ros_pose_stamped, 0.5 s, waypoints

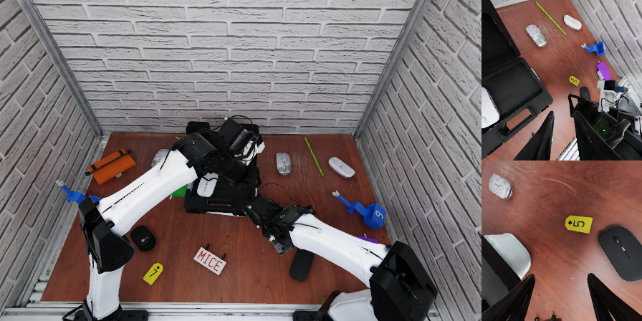R 243 -174 100, 44 -17 -88, -80 -52 -30, 75. L 317 -86 255, 23 -53 -81, -60 -74 31, 32. Camera -119 -43 881, 63 -1 -77, 0 -100 2
right_pose: {position: {x: 0.2428, y: -0.1736, z: 0.1002}, orientation: {x: -0.836, y: 0.491, z: -0.241, w: 0.038}}
right_gripper: {position: 0.0750}
left_pose: {position: {x: 0.3173, y: -0.0863, z: 0.2551}, orientation: {x: 0.911, y: -0.278, z: 0.198, w: 0.231}}
left_gripper: {position: 0.0316}

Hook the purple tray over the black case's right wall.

right_pose: {position: {x: 0.2222, y: -0.2411, z: 0.0967}, orientation: {x: -0.806, y: 0.567, z: -0.166, w: 0.036}}
right_gripper: {position: 0.0752}
left_pose: {position: {x: 0.3286, y: -0.0885, z: 0.2599}, orientation: {x: 0.910, y: -0.266, z: 0.225, w: 0.223}}
left_gripper: {position: 0.0312}
